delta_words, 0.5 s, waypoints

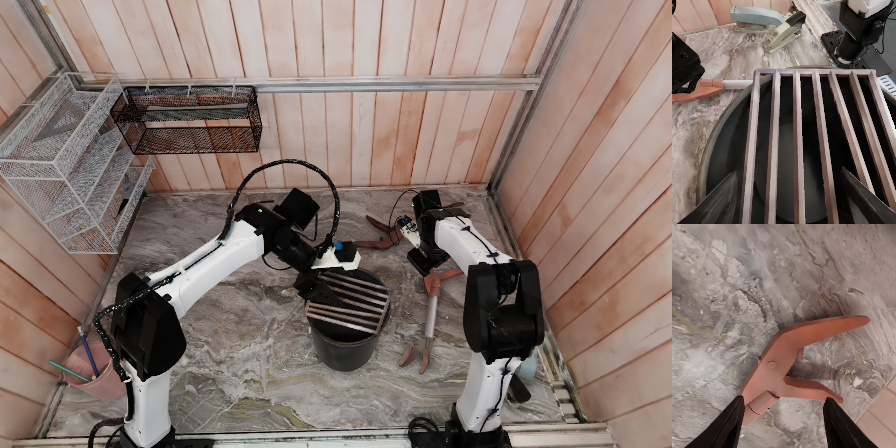R 235 805 535, 18 95 26, 80 -29 52, 60. L 4 687 396, 72 64 -27, -31 -5 -95, 72. Camera 884, -1 77 64, 100 1 0

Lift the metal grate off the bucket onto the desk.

R left 36 up 9 away 64 tipnear 9 ccw 41 tipright 8 close 1 L left 1 away 1 tipaway 1 ccw 1 tipleft 1 close 1
